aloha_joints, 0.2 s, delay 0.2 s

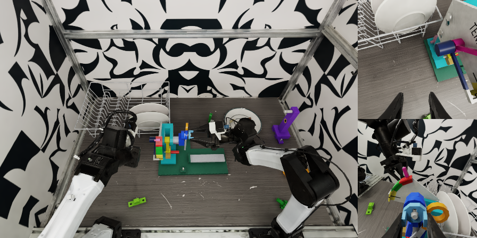R joints 25 100 49 62 -65 -6, 306 7 256, -1 100 7, 96 -1 28, 30. L joints -15 55 55 -48 -1 0, 262 233 212, 62 -17 -77, -26 -97 0, 33. Camera -125 73 887, 63 -2 -78, -1 -100 1
[-0.253, 0.966, 0.967, -0.843, -0.018, 0.000, 0.37, 0.440, 1.753, 0.858, 1.085, -1.135, -0.108, 0.33]

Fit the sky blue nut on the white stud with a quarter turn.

[-0.253, 0.966, 0.967, -0.843, -0.018, 0.000, 0.37, 0.471, 1.779, 0.876, 1.090, -1.137, -0.109, 0.19]
